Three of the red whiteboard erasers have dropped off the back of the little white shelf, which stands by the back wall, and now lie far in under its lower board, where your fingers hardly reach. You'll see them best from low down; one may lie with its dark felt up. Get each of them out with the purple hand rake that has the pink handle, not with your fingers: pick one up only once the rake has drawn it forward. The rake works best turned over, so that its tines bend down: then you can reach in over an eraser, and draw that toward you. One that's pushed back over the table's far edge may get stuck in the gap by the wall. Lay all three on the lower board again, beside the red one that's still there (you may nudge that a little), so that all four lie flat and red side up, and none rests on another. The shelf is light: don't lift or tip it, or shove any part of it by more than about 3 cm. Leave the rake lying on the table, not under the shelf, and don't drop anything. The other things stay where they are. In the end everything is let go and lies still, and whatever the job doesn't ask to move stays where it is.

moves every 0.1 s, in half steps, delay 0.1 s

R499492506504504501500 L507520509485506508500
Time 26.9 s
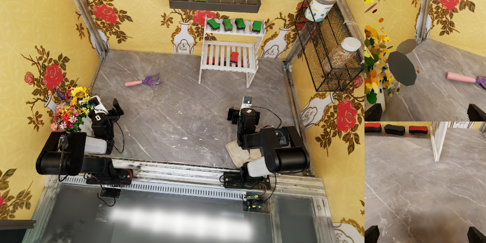C562 R571709380518541589598493484092 L406688380474519595594483529093

R497484510508508501500 L514540518472512518500
R484476520512510503500 L523554538457520527500
R471468530516510502500 L530560551450526532500
R449454543521506504500 L539552574444534537494
R436446550525506505500 L547546589439538542494
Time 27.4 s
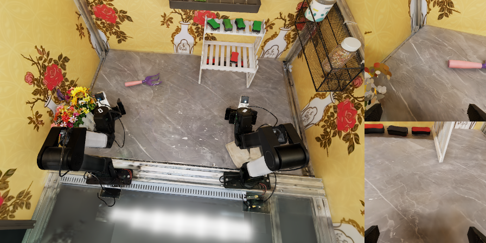C562 R566708382518540590598493483092 L409695388479535591598501522091

R421444548527504507495 L552540594437544544493
R416448540527504509495 L553542586435546546500
R413450531526504511495 L549548569435548544495
R412448525526506513500 L547550559433550544500
R412448519526506515500 L546544549435552542494
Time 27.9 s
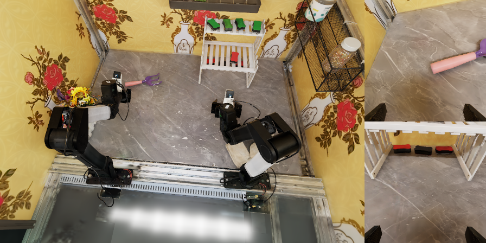C562 R546701389511529595599498489086 L419697411489559580596529493083

R411452513524506515500 L546538543437554542500
R412458503522506517500 L544534529438554540494
R409460499522506517500 L541534519440554538500
R410462491521506520494 L539532509440556536495
R409464485521506520494 L537530504440556536500
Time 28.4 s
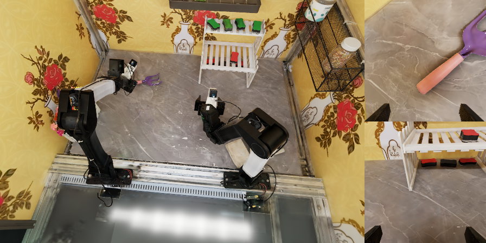C562 R524696389505520598600506494084 L427698424494578562579542455075

R412464476519506522495 L534528494442556533494
R414466470519504522500 L531528486441556531500
R415470464517502522500 L525528475441558529494
R415476460515500520500 L522526469441558529500
R427480465510502517500 L523522471449554526495
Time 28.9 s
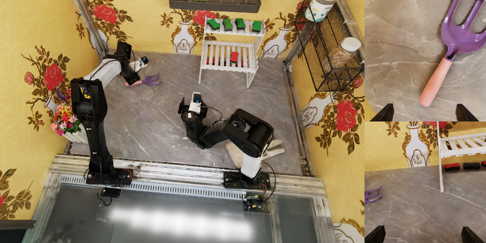C562 R503692382498511599599517500079 L433699429494591542551539423066

R442484471508502515500 L523518477454550522500
R468486482507504511500 L519520475462542517500
R482492486505506509500 L513520472465534514500
R483496490505504505500 L511520472473524509500
R478494489503500506500 L512516482481518506500
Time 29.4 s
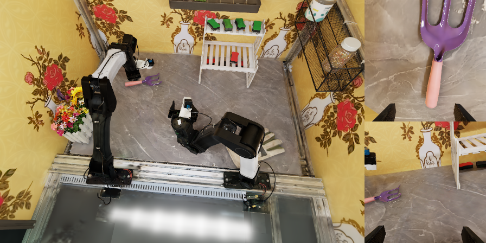C562 R495690377496508600598521502079 L436699430492595529528530409064

R481494492503500506500 L510514485484512504500
R490494497 L508514485488508501500
R494494501 L506516483488504501500
R496494500 L506516483490504501500
R496496500 L506516485490502501500
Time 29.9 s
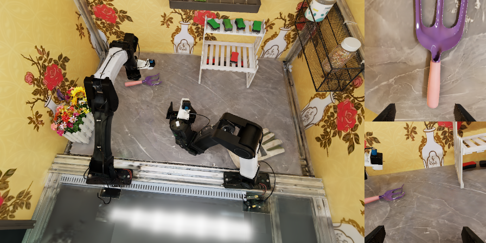C562 R493690376494508600598522504079 L436699430492596527524529407064

R496496500 L506516485490502501500
R496496500 L504514487492502499500
L503510492494502499500
L501502496
hold
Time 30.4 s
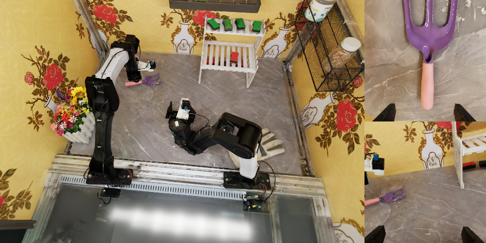C562 R492689377496507600597523502079 L437701428492597523523525406064

hold
hold
hold
hold
hold
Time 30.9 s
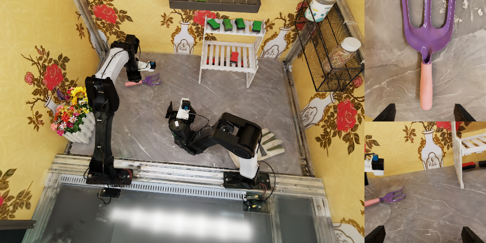C562 R492689377496507600597524502079 L437701428493597523523524406064

hold
L500518518506500499500
L500534534510500499500
L498560532506500499494
L497580523502500500494
L496580513498500502484
L495570511498500502487
L495550511500498500488
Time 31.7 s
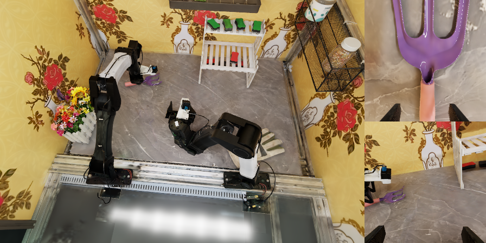C562 R492689377496507600597524502079 L438714432493597523522524405046

L492542503498498500494
L492528499
L492520497
L492514497
L492512497
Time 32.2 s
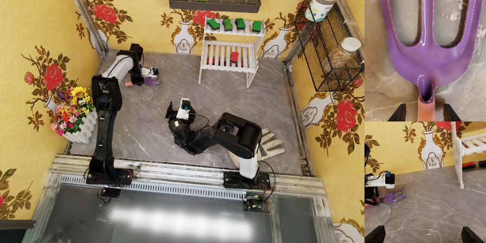C562 R492689377496507600597524502079 L438717433493597523522524405041

L492512497
L491512495
L492510497
L494506497
L496500500
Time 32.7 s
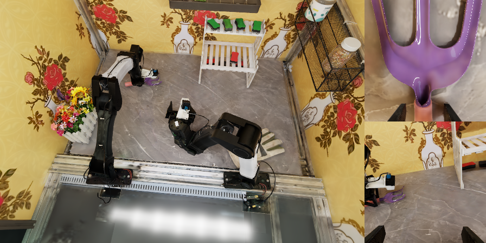C562 R492689377496507600597524502079 L438719432493597522522523405041

L496500500
L496500500
L496500500
L496500500
L496500500
L496500500
L496502500
L496500500
L496500500
L496500500500500502468
L496502500500500502468
L496498500500500502483
L500496500500500502492
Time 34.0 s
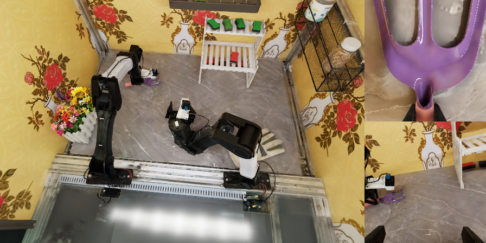C562 R492689377496507600597524502079 L437719432493597522522523405018

L500496500500500502492
L500496500500500502492
L511472491495490493490
L524448481492480481490
L554424483495462462490
L587416485499450444490
L611424470491438431490
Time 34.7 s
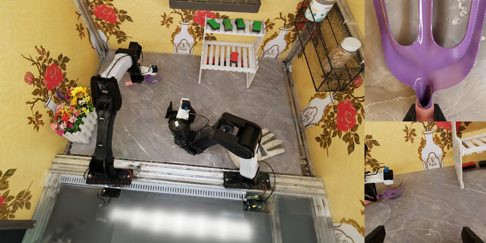C562 R492689377496507600597524502079 L440714432500598520537518409018

L626418460488432421490
L641410452482430418490
L649406453477430414490
L651404463473430413490
L645406464467432411490
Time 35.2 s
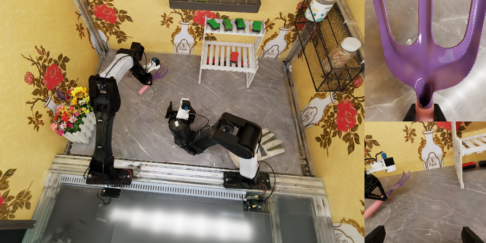C562 R492689377496507600597524502079 L459707423534593512573482434018

L639404467461436412490
L639398467457442413490
L639392467453450413490
L637388465449456414490
L624394459446466420490
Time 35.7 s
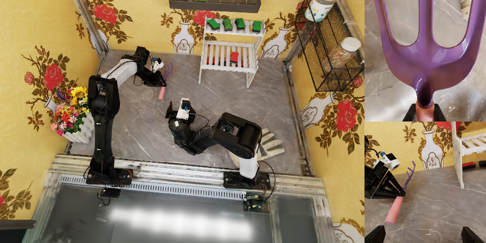C562 R492689377496507600597524502079 L478701416567574506573435478018

L611402454447476428490
L590412461458486441490
L573418467468494452490
L553424475482498466490
L540430481491502475490
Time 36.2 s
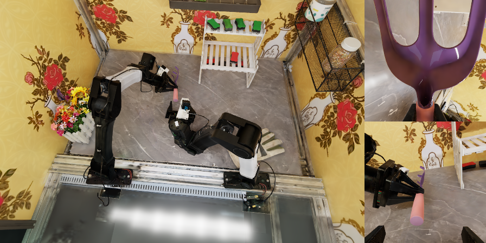C562 R492689377496507600597524502079 L490699410585553498553416512018

L530436484500504480490
L525438487504504483490
L523440489506506485490
L521440489508506487490
L521438491510506487490
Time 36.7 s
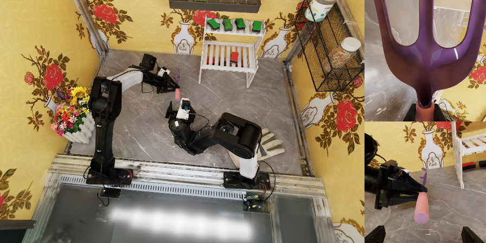C562 R492689377496507600597524502079 L492698409586550497550415517018

L521440491510508487490
L519446492511506489490
L511466495507504493490
L504486500
hold
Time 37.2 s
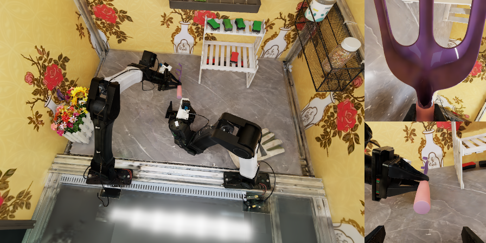C562 R492689377496507600597524502079 L495689408589545497545411511018

L498510500
L498510500
L498510500
L498510500
L498510500
L498508502
L498508502
L498506502
L498506502
R494506521496500502500 L498506502
R487512542492500503500 L498506502
R487508560493502505489 L498506502
R494504569497504504489 L498506502
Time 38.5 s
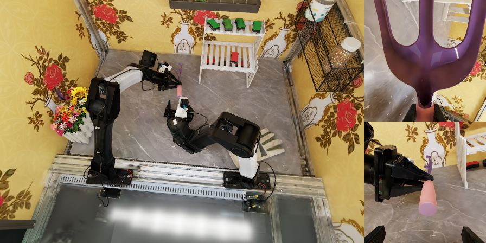C562 R489689381495508600597526502075 L495690408589545497545412511018

R501506560496504502479 L498506502
R500508548498502500485 L500506502
R505508538498502500486 L500506500
R508508531498504500494 L500506500
R509508523 L498504500
